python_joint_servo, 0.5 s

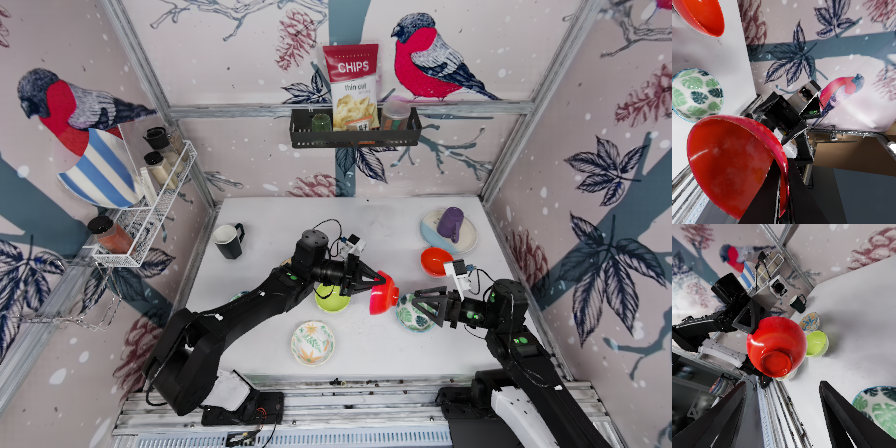R joints 4 35 20 0 -61 32, 190 -140 226, 37 92 -14, 61 -35 -71, 71. L joints -36 84 52 15 60 -75, 218 -41 265, -14 -98 -15, -4 -15 99, 5. Camera -120 65 881, 65 -1 -76, -2 -100 -1
right.servo_j([0.078, 0.615, 0.342, -0.005, -1.066, 0.551])
right.gripper.move(0.071)
left.servo_j([-0.634, 1.458, 0.910, 0.262, 1.043, -1.306])
left.gripper.move(0.005)

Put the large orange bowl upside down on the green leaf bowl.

right.servo_j([0.086, 0.615, 0.339, 0.033, -1.090, 0.553])
right.gripper.move(0.070)
left.servo_j([-0.634, 1.458, 0.910, 0.284, 1.044, -1.311])
left.gripper.move(0.000)
